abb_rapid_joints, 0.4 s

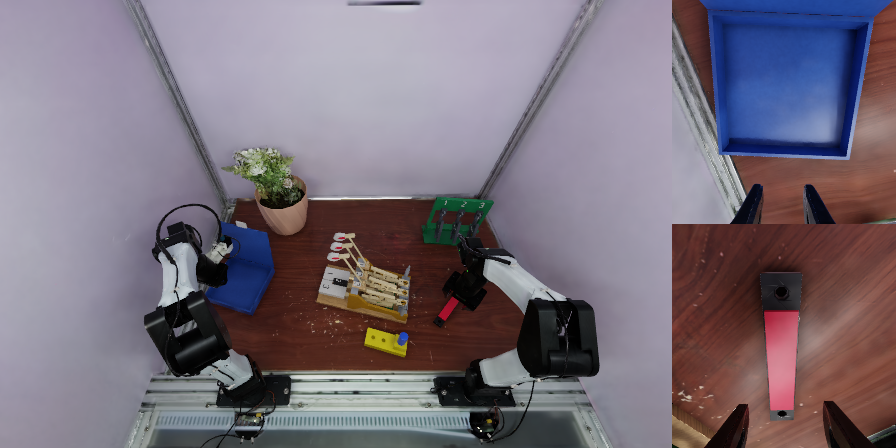R joints 0 86 55 -59 0 42, 242 -306 63, 0 0 -100, -69 -72 0, 49. L joints 30 90 76 -68 8 47, 276 437 142, 19 -6 -98, -30 -96 0, 24. Camera -123 67 884, 64 1 -77, 0 -100 -1
T_ROB_R: MoveAbsJ [-0.1,85.7,55.0,-59.2,0.1,42.4], vmax, fine, tool0;
T_ROB_R: g_MoveTo 49.3;
T_ROB_L: MoveAbsJ [29.6,89.8,75.6,-67.6,8.2,46.5], vmax, fine, tool0;
T_ROB_L: g_MoveTo 24.3;

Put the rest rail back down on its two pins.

T_ROB_R: MoveAbsJ [0.1,86.3,55.0,-58.7,0.0,42.5], vmax, fine, tool0;
T_ROB_R: g_MoveTo 49.9;
